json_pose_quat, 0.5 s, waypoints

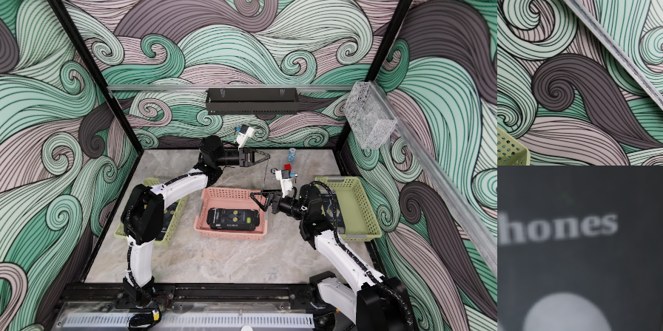R 276 -97 250, 47 87 -11, 57 -40 -71, 93. L 371 -124 341, -7 -99 11, -66 13 74, 58. Camera -133 -66 883, 65 1 -76, 0 -100 -1
{"right": {"position": [0.276, -0.097, 0.250], "rotation": [0.537, -0.739, -0.100, -0.394], "gripper": 0.093}, "left": {"position": [0.371, -0.124, 0.341], "rotation": [0.704, 0.615, -0.259, 0.242], "gripper": 0.058}}

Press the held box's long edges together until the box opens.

{"right": {"position": [0.279, -0.098, 0.258], "rotation": [0.565, -0.715, -0.097, -0.401], "gripper": 0.094}, "left": {"position": [0.369, -0.124, 0.340], "rotation": [0.706, 0.614, -0.262, 0.236], "gripper": 0.051}}
